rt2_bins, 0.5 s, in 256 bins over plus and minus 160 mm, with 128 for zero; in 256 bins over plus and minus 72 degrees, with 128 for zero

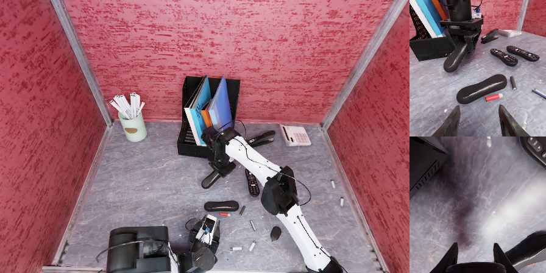R 401 -1 68, 5 -1 -100, -75 -66 -3, 43. L 187 43 81, 91 -37 -21, -39 -92 -6, 50. Camera -111 81 910, 65 -1 -76, -1 -100 1

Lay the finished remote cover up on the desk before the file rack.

0 131 125 124 128 126 128 255 128 128 128 176 108 116 125
